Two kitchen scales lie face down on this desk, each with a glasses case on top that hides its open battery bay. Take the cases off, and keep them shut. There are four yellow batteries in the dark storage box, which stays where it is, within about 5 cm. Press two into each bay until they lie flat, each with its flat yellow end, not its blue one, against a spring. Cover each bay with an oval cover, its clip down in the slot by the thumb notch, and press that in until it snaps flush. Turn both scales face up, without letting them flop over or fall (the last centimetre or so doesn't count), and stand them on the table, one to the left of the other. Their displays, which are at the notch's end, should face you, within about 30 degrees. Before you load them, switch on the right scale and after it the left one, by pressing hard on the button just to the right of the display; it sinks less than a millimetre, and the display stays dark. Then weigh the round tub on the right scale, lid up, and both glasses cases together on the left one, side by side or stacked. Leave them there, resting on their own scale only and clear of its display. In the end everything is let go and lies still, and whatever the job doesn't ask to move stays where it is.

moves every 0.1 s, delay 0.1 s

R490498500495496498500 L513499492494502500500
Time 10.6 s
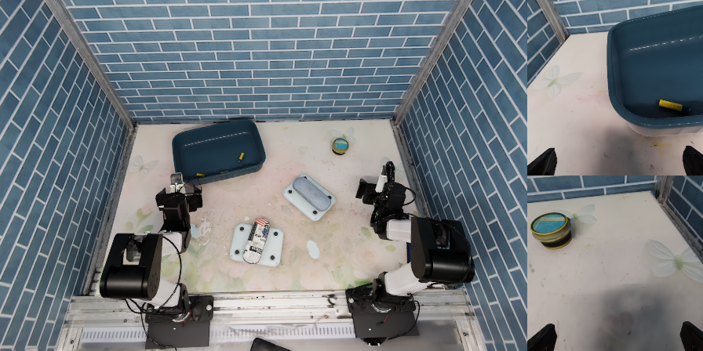C559 R593729376512547587599502485092 L420725370475538589597516520093

R480496499490492497500 L526498484487504499500
R479494500489491496500 L527495483486504499500
R476488502488490495500 L528494482484503499500
R475492499485489495500 L528500478480501499500
R477497497485490495500 L523504478481500500500
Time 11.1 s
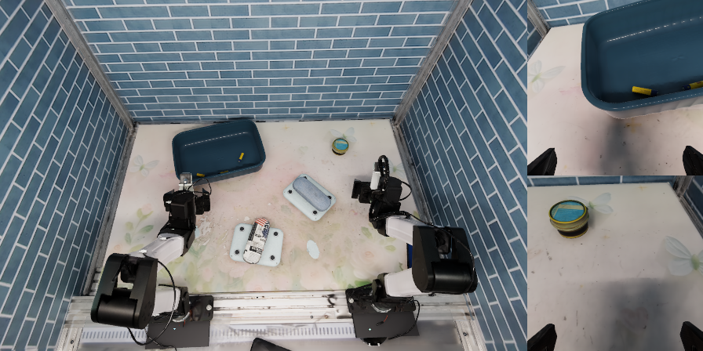C559 R585727376505557582600497496092 L432723364483551584598517509093

R476497495484489495500 L525503475480501499500
R475498494483489494500 L525502473479500500500
R478496495485490495500 L521499477482500500500
R477494495485490495500 L525496475482500500500
R477496493483489494500 L524497473480500500500
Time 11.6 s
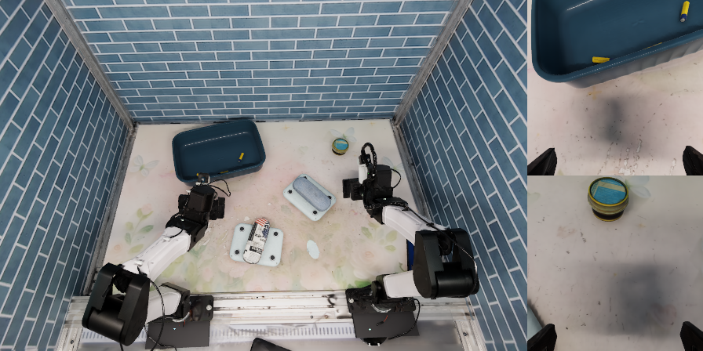C559 R576725376498570571599492511092 L445723357489569571598517498093

R478497493485490494500 L521496476483499500500
R478499493484490494495 L524498475481500500495
R478503490481489493495 L525502471479501501495
R481502492483490494500 L523501473481501501500
R479500492483490494500 L526499472480501500500
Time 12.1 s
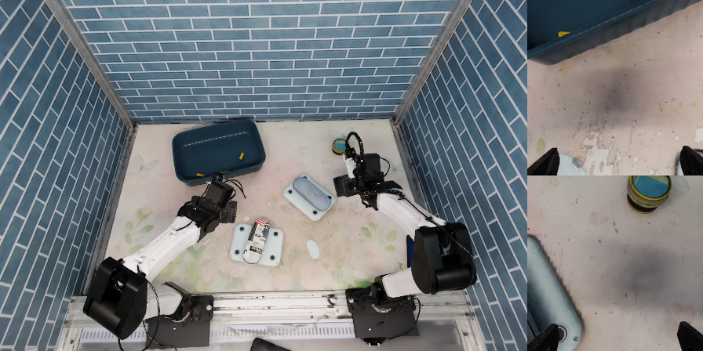C559 R565723376493582557596490526087 L458721349493583556598516489088

R478500490482489493500 L527499470479501500500
R479500490483490494500 L524499474481501500500
R478499490483489494500 L526498471480502500500
R479499488481489493500 L526498469479502500500
R481499489483490494500 L524497473481502500500
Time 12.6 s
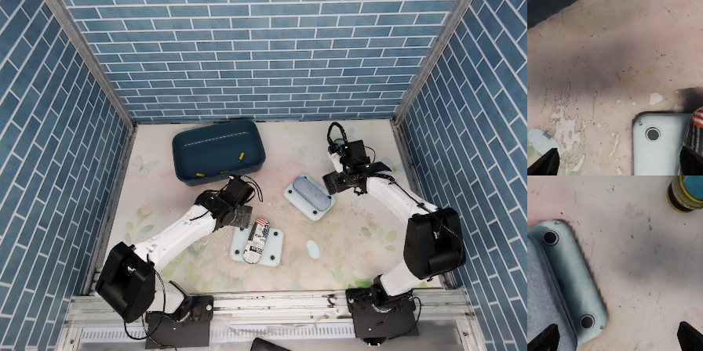C559 R556721375492591541591490540087 L469720342496593537598511481088

R479499488482489494500 L527496471480502500500
R479499485481488493500 L527496468478502501500
R481499487483489494500 L524496472481502501500
R478498485481488493500 L526498469480503501500
R478498483479487493500 L524500468479502502500
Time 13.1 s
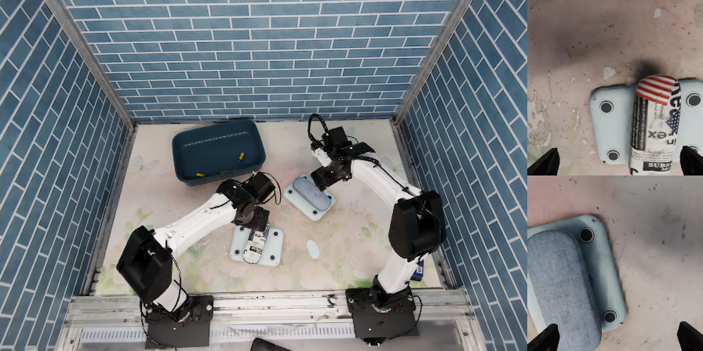C559 R547719375494597525584491554087 L482719334500599517596505473088

R482499485482490494500 L519500474482501502500
R484502482482490495500 L511509479487500502500
R489504479482491495500 L501516484490499502500
R487503484483491495500 L500519488493499502500
R490503485487493496500 L498518490494499503500
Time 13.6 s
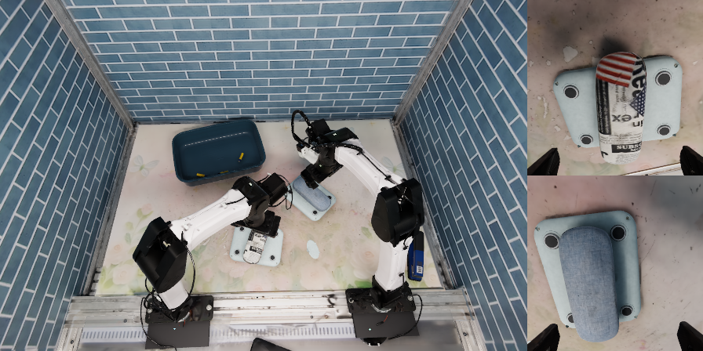C559 R539718374498600510577496564087 L489722328501600503595500470088

R495507485489495497500 L499512493496499502500
R499510484491496498500 L499506495497499502500
R499511488493497498500 L498504495497499502500
R498513490493497499500 L497504494497499502500
R498515491493498498500 L496503494497499502500
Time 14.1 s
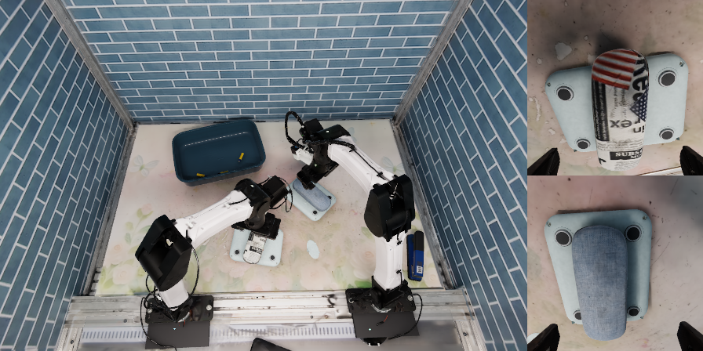C559 R537720373499600505574497567087 L489724328501600503595500470088

R498517491493498498500 L496504494497499503500
R498517491494498498500 L496503495497499503500
R498513491494498499500 L497502496498499502500
R499510491495498499500 L497500497
R499508492495498499500 L498499498
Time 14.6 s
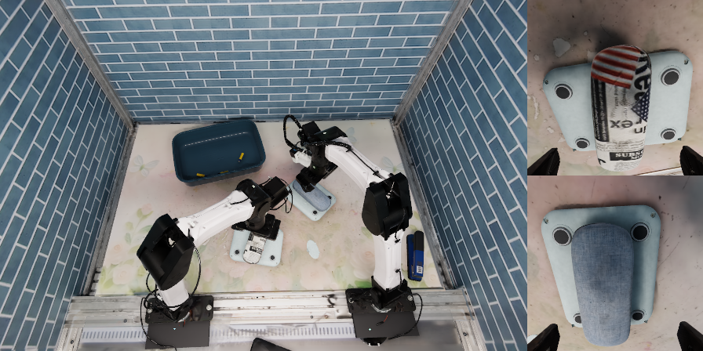C559 R537723372500600502574498568087 L489725328500600501596501471088

R499507492496498499500 L499499499
R499507492495498499500
R499507492495498499500
R499506492496499499500
R500504494497499500500
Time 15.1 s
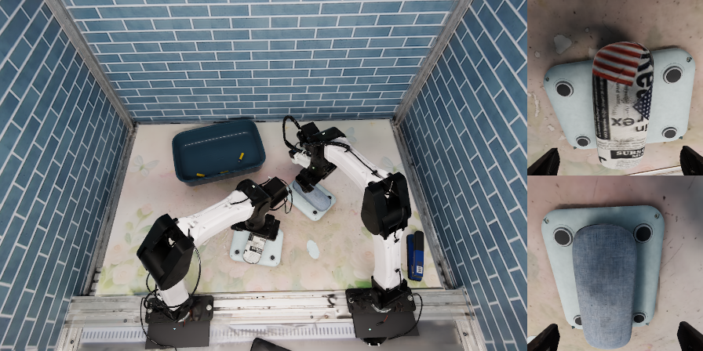C559 R537725372500600501573499568087 L488725327499600500596501471088

R501501495
R501499497
R502499498
R502499499
hold
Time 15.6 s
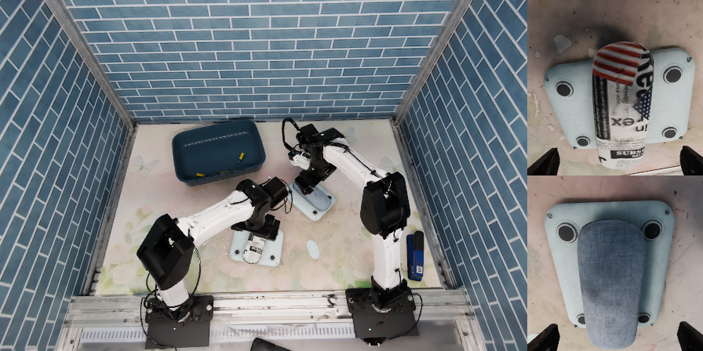C559 R537725371500600499572501569087 L488725327499600500596501471088

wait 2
R500509496501501500500 L500510497
R500519492501502500500 L500521494
R499525493502503500500 L500528495
R496520501505503502500 L504528499502500497500
R492515510508502504500 L507527505503500496500
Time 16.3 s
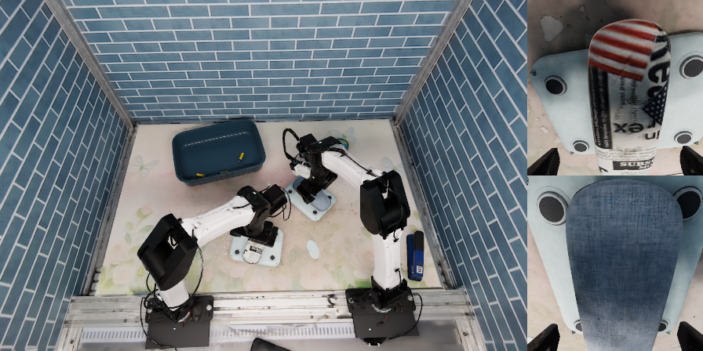C559 R539735365504600492573503569087 L487732324497600498595502470088

R492515512509502504500 L508528506503500497500
R493508512508502503500 L508520507503500497500
R493501511507502503500 L507514506
R493495512506502503495 L506507505501500498495
R495495509505502502495 L504505504501500499495
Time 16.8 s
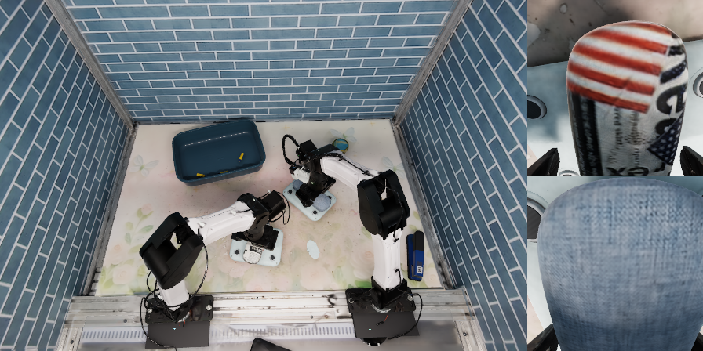C559 R538740366502600496573502568085 L488738324500600500595500470086

R495495507504502502492 L503505503500500500492
R496495507504502501492 L502505503500500500492
R496495505503501501492 L501504502500500500492
R497495504503501501492 L501502502500500500492
R498495503502500501492 L501500501500500500492
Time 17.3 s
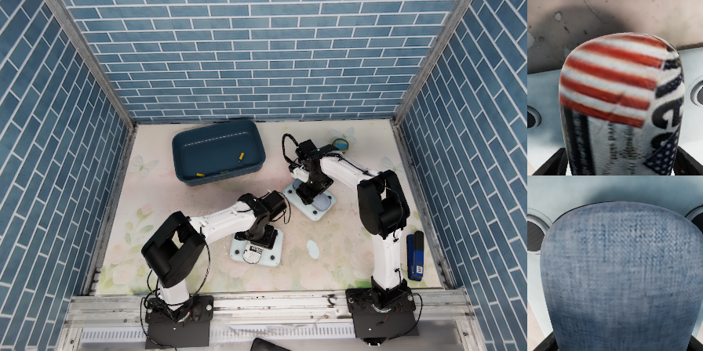C559 R537740367501600497574501567071 L489739325501600501595500470073

R499495503502500501494 L500500500500500500492
R500495502 L500500500500500500495
R500495502
R500496501
R500498501
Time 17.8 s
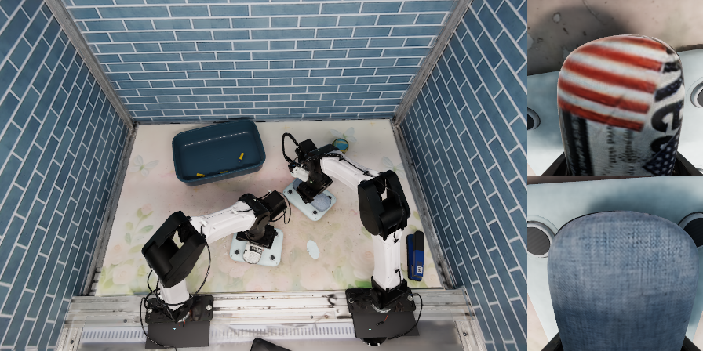C559 R537739368500600499574501567065 L488740325500600500595500470066

hold
R501501500500500500495 L500499500500500500495
R500501500500500500495 L500499500500500500495
R501501500500500499492 L500499500500500500492
R501501500500500499492 L500499500500500500492
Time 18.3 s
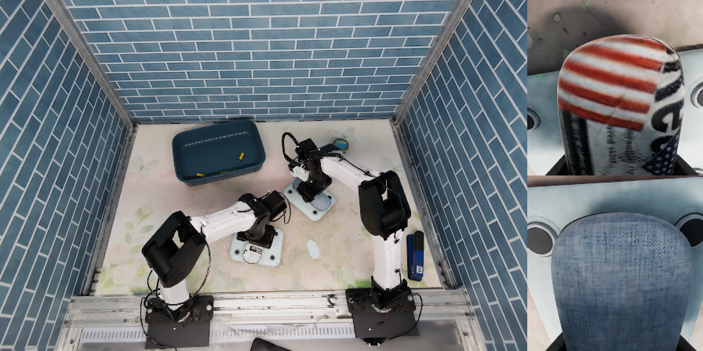C559 R537739368500600499574500567059 L489740325500600500595500470060

R501501500500500499492 L500499500500500500492
R501500500500500500495 L500499500500500500495
R501501500500500500495 L500499500500500500495
R500500500500500500506 L500499500500500500506
hold
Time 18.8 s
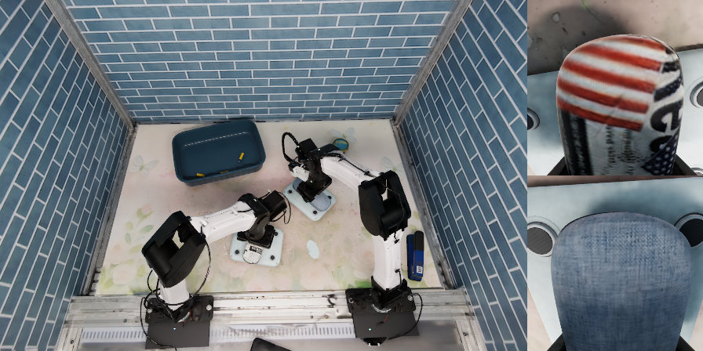C559 R537739368500600499574500567059 L489740325500600500595500470060

hold
hold
R501490500 L498487501
R502479500 L496475502
R513474501500505500500 L486469508500499500500
R522470503500509500500 L476466515501498499500
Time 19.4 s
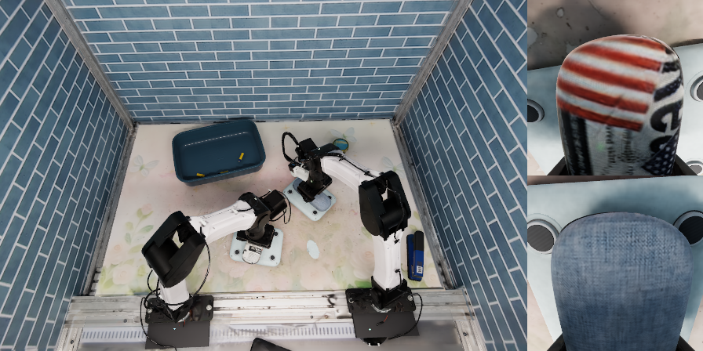C559 R537737368500600499574501567059 L488737325499600499595501470060

R530472502500512500500 L466467519501497499500
R537476503499515500500 L463470519501498500500
R537480502499516499500 L464471518501499500500
R537482501499516499500 L464472518502500499500
R526486500499512500500 L474477513
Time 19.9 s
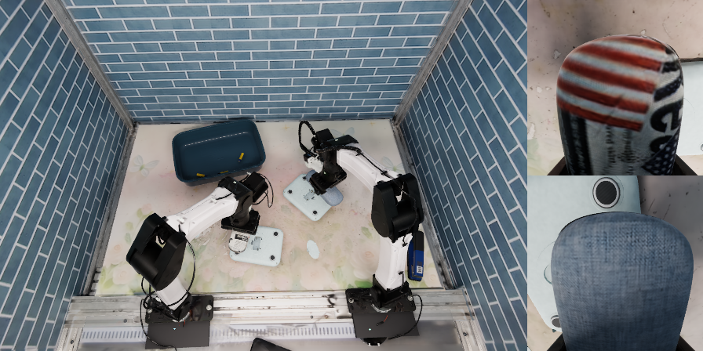C559 R550729370500600500584500554059 L474727333499600499598500479060

R526489500499512500500 L474477513502502499500
R528492500499513500500 L473476515502502499500
R534493501499515500500 L467474519502501499500
R527494500500512500500 L474478515
R527499499499512500500 L474479513502501500500
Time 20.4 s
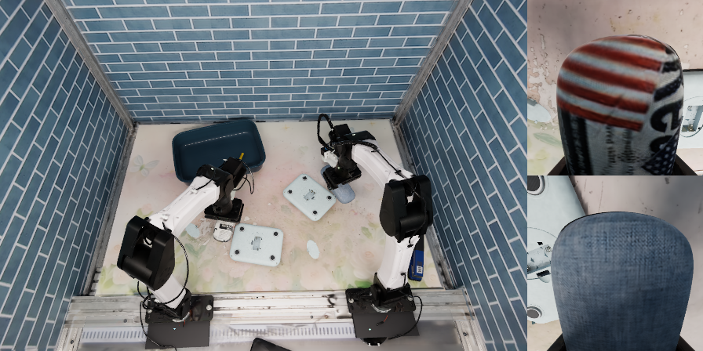C559 R561727372500600500592500539059 L462721340500600499599500483060

R528504498499513500500 L471480514502501500500
R534509498498515500500 L465478518503500500500
R527507499499512500500 L472483515
R527510502500513500500 L473486514502501500500
R527513503500513500500 L470488515501502500500
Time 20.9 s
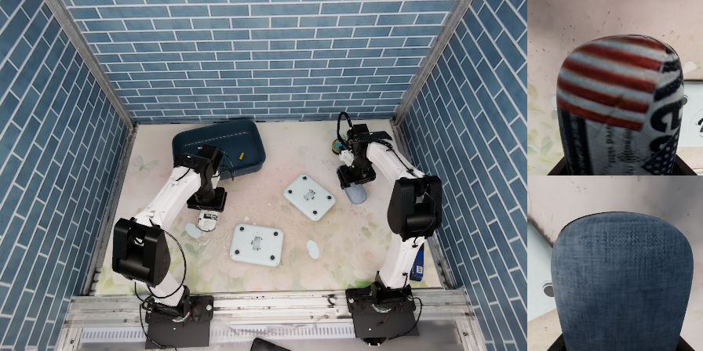C559 R572728372500600498597501524059 L451716345500600499599500486060

R532518503500515500500 L463487520501500500500
R526515502500512500500 L471492516
R522519502499510500500 L473497515500501501500
R517521502499508500500 L471499515
R518526502498509500500 L464498521500501501500
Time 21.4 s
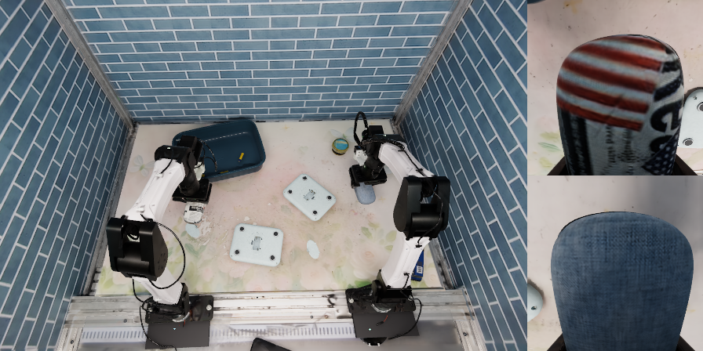C559 R581731374500600501599500511059 L439713351500600500599500490060

R515524500497507500500 L470498518
R511527499497506500500 L471498517501500500500
R505528498497503500500 L470499517501501500500
R502530498497502500500 L464498522501500500500
R502526498497502500500 L470499518
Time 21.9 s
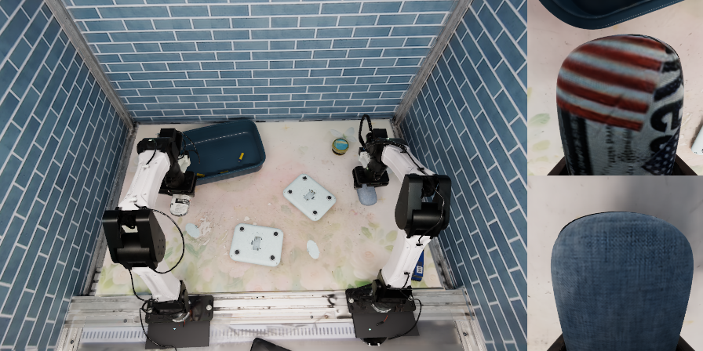C559 R585737375500600501600500506059 L425712358500600500600500495060

R502520498497502500500 L471499517501500501500
R502515498497502500500 L470499517500501501500
R502513498497502500500 L463499521500500501500
R502513497496501500500 L469500516
R502513496496501501500 L469502514500500501500
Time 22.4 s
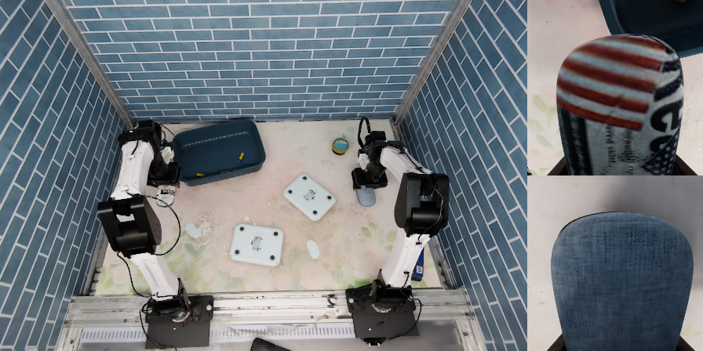C559 R585739375500600502600500505059 L412712366500600501600500500060

R502511497497501501500 L469502515500500500500
R502506498 L465502520500499501500
R501502499 L462511520
L463519517499499501500
R499501499 L474518511
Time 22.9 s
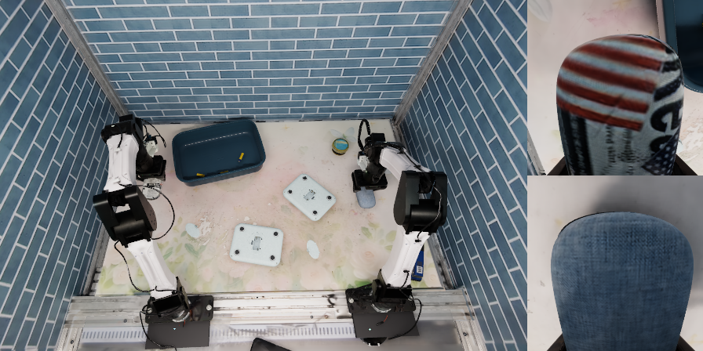C559 R586742374500600499600500504059 L399715372500600501600500504060

L482526509500501500500
L488532508
L490536508
L492540507
L492538507
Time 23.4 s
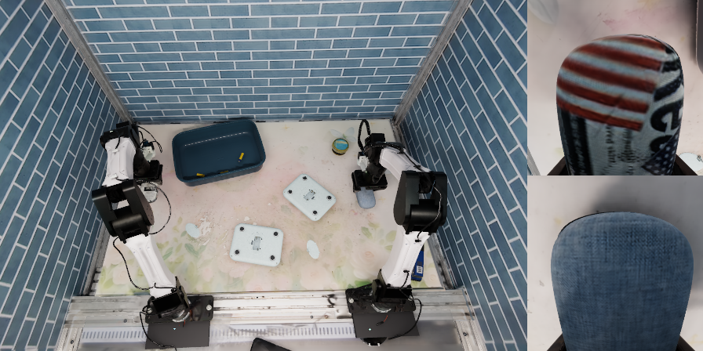C559 R586742374500600499600500504059 L395726373501600498600499504060

L494534507
L494530507503501502500
L494523507
L494520506
L495518505
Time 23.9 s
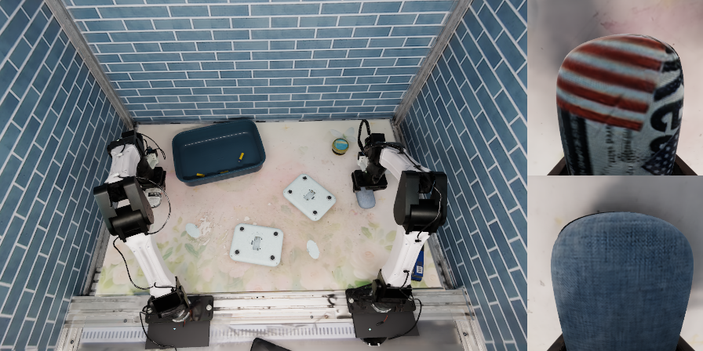C559 R585742374499600499600501504059 L395735374500600500600500504060

L496518503
L496518501
L496517500
L497517500
L497515500
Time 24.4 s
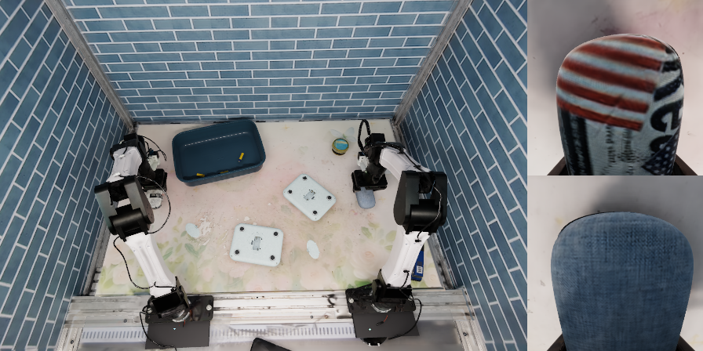C559 R585742374499600499600501504059 L394739374500600501600500504060

L496513500
L497510500
L497508500
L497508499
L497508499
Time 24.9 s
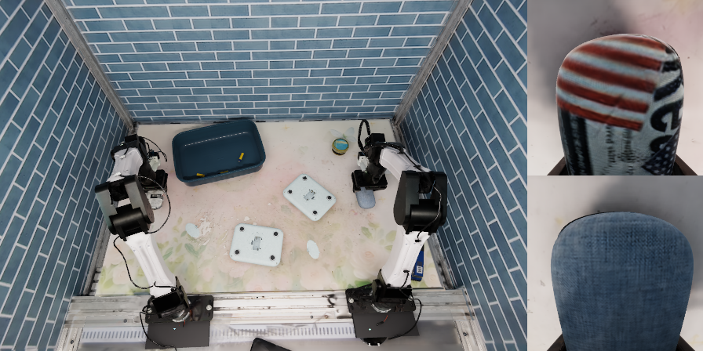C559 R585742374499600499600501504059 L394740375500600501600500504060

L497507499
L498505499
L498502500
hold
hold
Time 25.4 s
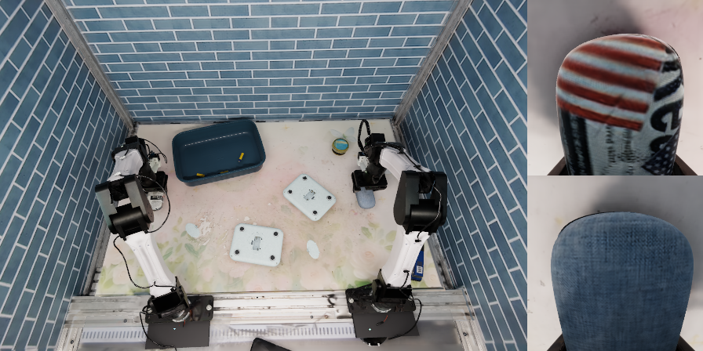C559 R585742374499600499600501504059 L394742375500600501600500503060

hold
hold
R500500500500500500514 L500499499500499500514
R500500500500500500512 L500499499500499500512
R500500500500500500507 L500500499499499500507
hold
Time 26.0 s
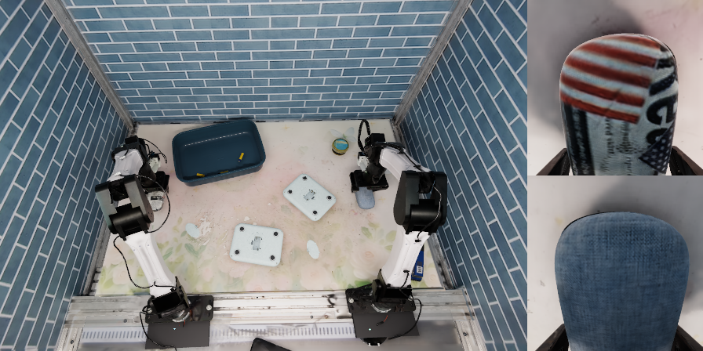C559 R585742374499600499600501504071 L394742374500600501600500503071

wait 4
R500487499 L501484501
R500475499 L501469501
R500465497501503499495 L510456506502501500495
R500457495503506499495 L521450508504502500495
R500458489505509499492 L530452509504503500492
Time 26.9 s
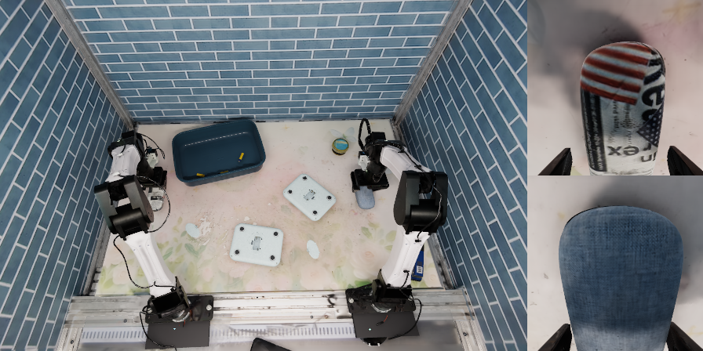C559 R585739373499600497600501502066 L393735376499600501600501503067

R500460485507512499492 L537451511505504500492
R500467483507513499492 L537449513507504501492
R500473479505514499492 L537453514508504500492
R500476480505515499492 L537457514509503500492
R500478481505514499492 L535463513508503500492
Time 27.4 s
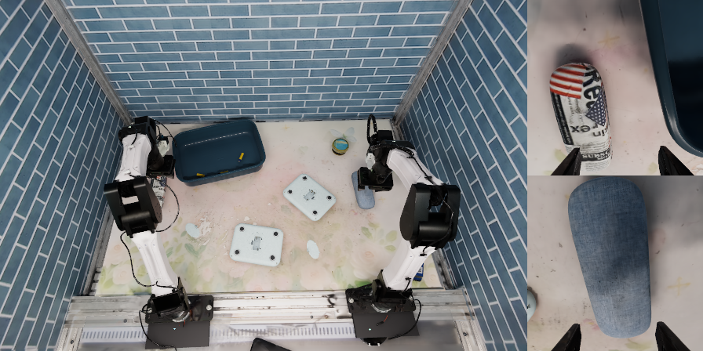C559 R585729367499600504599501487051 L407723383498600505600502496053

R501481488505510498492 L538470515509503499492
R501486495504506498492 L540474517510504499492
R502490498503504499492 L538478518510503498492
R502492498502502498492 L540482521511504498492
R502492498502501498492 L541486525512504497492
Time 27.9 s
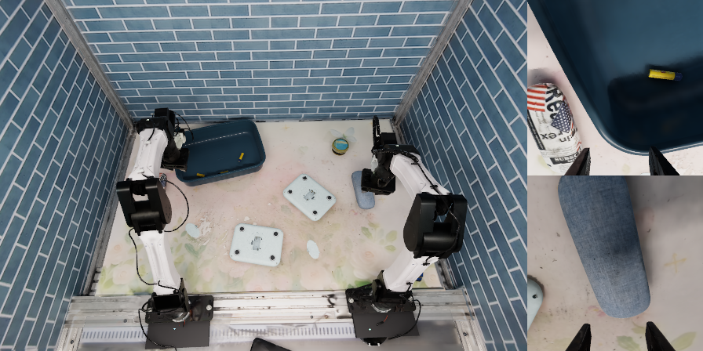C559 R585726365499600506597502478036 L421719387499599510599503489039

R502491499502500498492 L542492526512504497492
R502491499502500498492 L544496527511504496492
R502493500502500499492 L545500529511504496492
R501496499501500499492 L545503529511504496492
R501499499500500500492 L545505529510505495495
